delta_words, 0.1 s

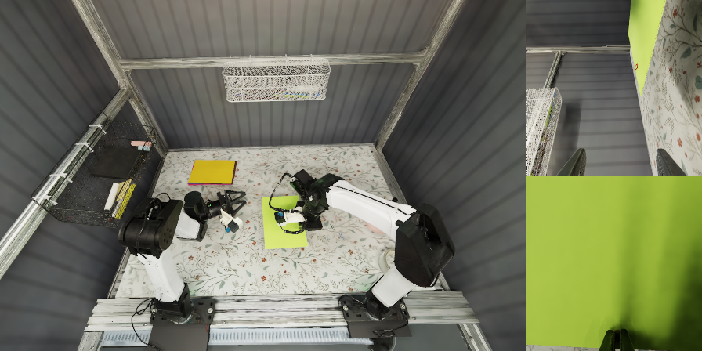R 118 716 326, -17 98 -3, -11 1 99, 6. L -102 698 435, 90 7 43, -6 100 -4, 54. Camera 821, -2 79 62, 100 3 0

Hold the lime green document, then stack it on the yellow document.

R right 34 up 17 near 12 cw 3 tipright 1 close 5 L right 30 down 8 near 40 cw 12 tipright 2 open 5
